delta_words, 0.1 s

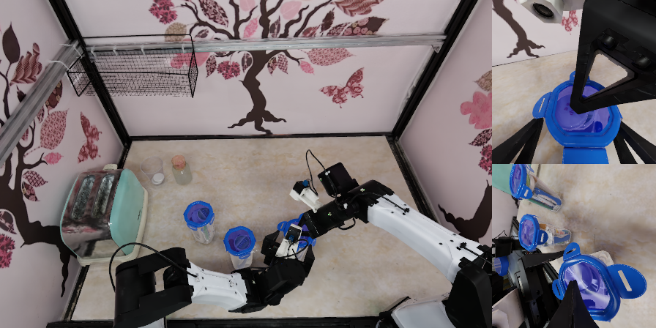R 127 722 354, -62 79 0, 68 53 51, 0. L 115 757 343, 42 31 85, 90 2 -44, 90. Camera 882, -2 77 64, 100 2 0

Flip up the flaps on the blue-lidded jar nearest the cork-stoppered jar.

R right 5 down 9 near 1 tipnear 1 cw 1 tipright 2 L right 2 down 3 near 2 tipnear 1 cw 1 open 1
